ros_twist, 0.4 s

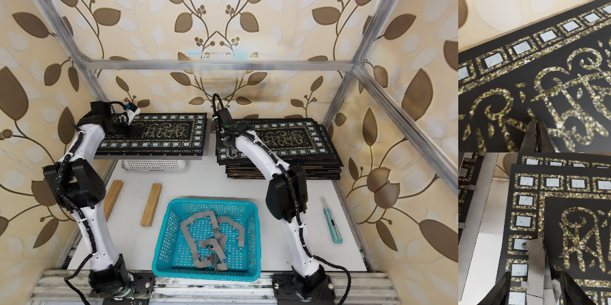R 512 -46 178, 59 7 -80, 12 -99 0, 50. L 580 361 189, 64 -36 -68, -48 -88 1, 0. Camera -56 -58 798, 64 1 -77, 1 -100 -1

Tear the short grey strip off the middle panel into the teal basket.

right_twist: {linear: {x: 0.033, y: -0.004, z: -0.058}, angular: {x: 0.00, y: 0.07, z: 0.11}}
right_gripper: {position: 0.051}
left_twist: {linear: {x: 0.000, y: 0.000, z: 0.000}, angular: {x: 0.00, y: 0.00, z: 0.00}}
left_gripper: {position: 0.000}
